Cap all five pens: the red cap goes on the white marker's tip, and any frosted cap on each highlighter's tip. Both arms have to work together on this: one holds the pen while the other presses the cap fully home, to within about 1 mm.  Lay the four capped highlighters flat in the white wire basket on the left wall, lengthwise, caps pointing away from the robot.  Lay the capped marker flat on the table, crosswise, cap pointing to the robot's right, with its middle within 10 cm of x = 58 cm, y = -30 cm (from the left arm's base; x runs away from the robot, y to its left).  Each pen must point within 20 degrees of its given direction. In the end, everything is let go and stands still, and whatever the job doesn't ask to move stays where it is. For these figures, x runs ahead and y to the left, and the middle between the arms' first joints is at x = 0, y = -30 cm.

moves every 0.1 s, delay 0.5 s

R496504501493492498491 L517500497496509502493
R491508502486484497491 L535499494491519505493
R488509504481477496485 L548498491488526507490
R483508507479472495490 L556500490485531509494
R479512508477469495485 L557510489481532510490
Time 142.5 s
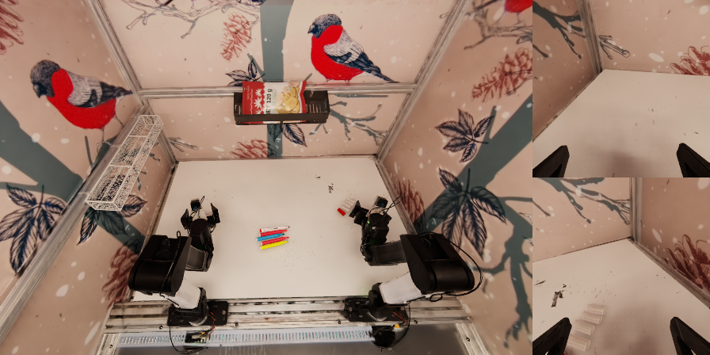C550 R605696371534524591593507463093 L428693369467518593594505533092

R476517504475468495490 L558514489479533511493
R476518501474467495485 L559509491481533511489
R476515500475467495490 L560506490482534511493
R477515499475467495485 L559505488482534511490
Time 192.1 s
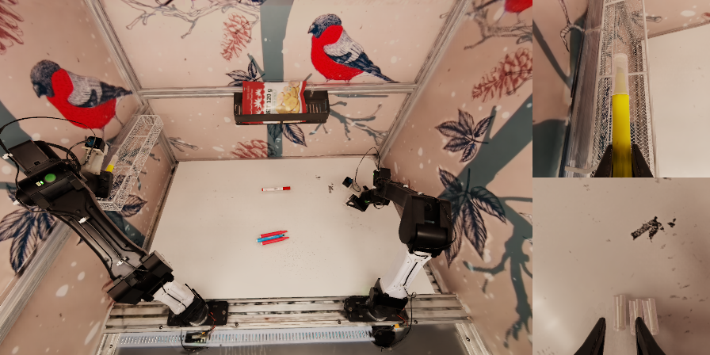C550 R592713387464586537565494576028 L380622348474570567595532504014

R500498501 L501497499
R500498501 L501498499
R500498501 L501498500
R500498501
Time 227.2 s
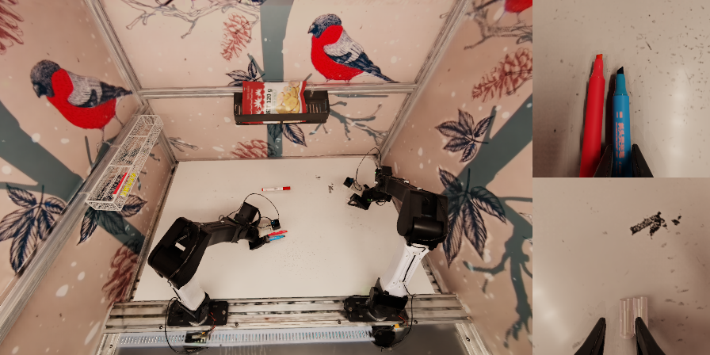C550 R595716389460586531557497582028 L500717345559580515522502402014

R499515497496500501500 L501492502
R499515496496500501500 L501492503503500499490
R499513497496500501500 L501492503
R499507498 L501495502
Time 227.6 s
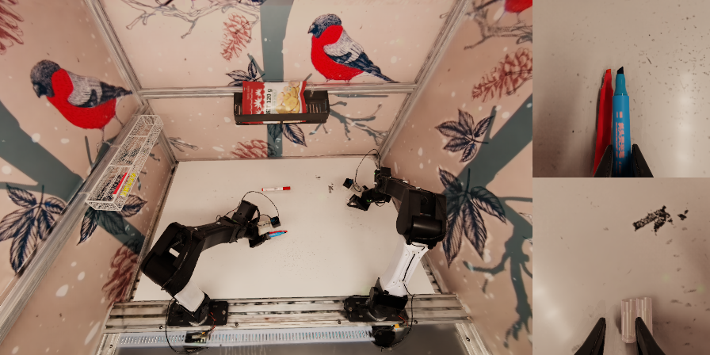C550 R595717388460587530557498582028 L500714345560578517522504403014

R500502499 L501498502
hold
hold
hold
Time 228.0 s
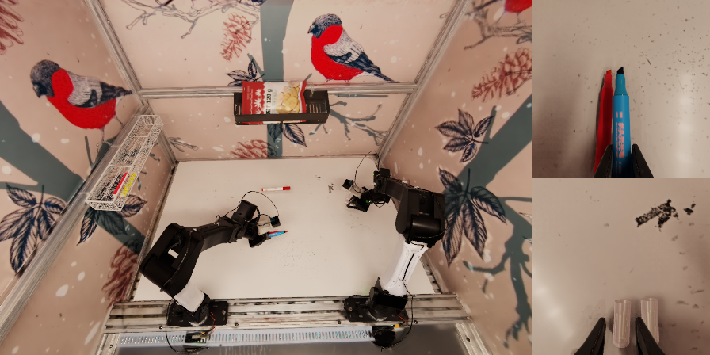C550 R595720387460587527557500582028 L500712346560578518522506403014

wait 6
R500501500500500500479 L502493496499491500490
R500500500500500500479 L504487491497482500490
R500499500500500500491 L505482487497474500490
R500498500500500500494 L501482485495469500490
R500492502502500499494 L496487486493465501490
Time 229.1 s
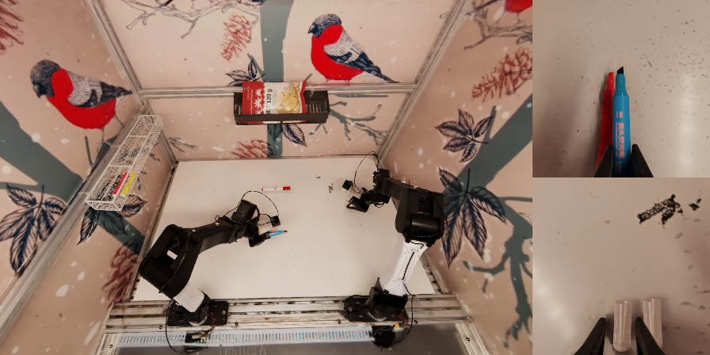C550 R595720387460587527557501582028 L500712346560577519522506403014

R501485503504500499494 L493491487492463502490
R502475505507500498490 L490494487491462503490
R503466507509500498490 L489493487491462504490
R496455505511497498490 L488495495494471503490
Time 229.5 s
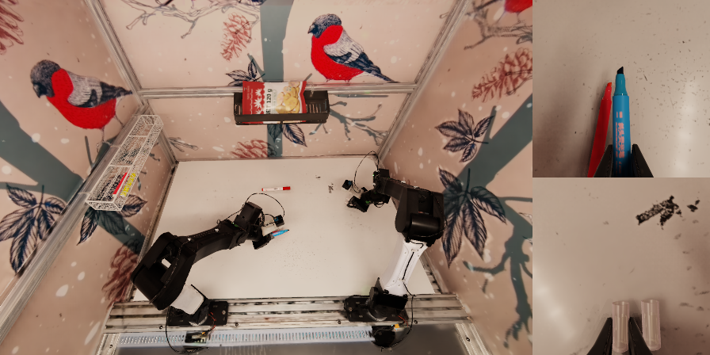C550 R595720388459587528557500582014 L505705342558577528537506407014

R490446503513494498490 L489495503497479502490
R475448497519487499490 L488498506499486502490
R460456491523480499490 L490499505500492502490
R448467484525474500490 L492498505501494501490
